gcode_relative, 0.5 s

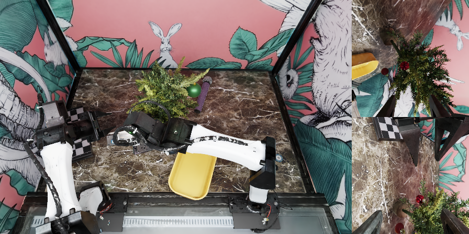R 185 154 280, 52 52 -68, 77 7 64, 79. L 237 253 259, 60 -61 -52, 78 30 55, 45. Camera -162 28 924, 53 -2 -85, 0 -100 2

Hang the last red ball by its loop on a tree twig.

T1 G91 G1 X0.0 Y0.0 Z0.0 A0.0 B0.0 C0.0 S79.6
T2 G91 G1 X3.0 Y14.8 Z-0.4 A-0.3 B-0.1 C3.2 S46.4
